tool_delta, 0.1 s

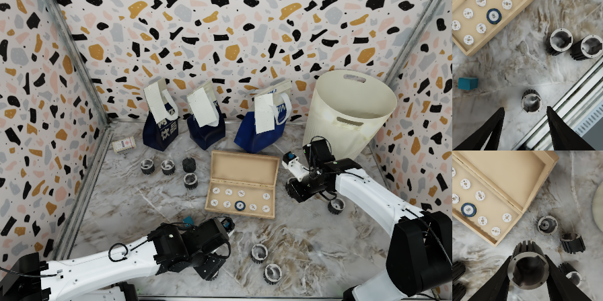R 246 762 453, -17 93 33, 83 -4 55, 50. L -31 769 243, 28 92 27, 69 0 -72, 64. Camera 868, 1 78 63, 100 -2 0

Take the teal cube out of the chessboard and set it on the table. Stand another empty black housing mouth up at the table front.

R485455477505497496486 L510462500502496497501
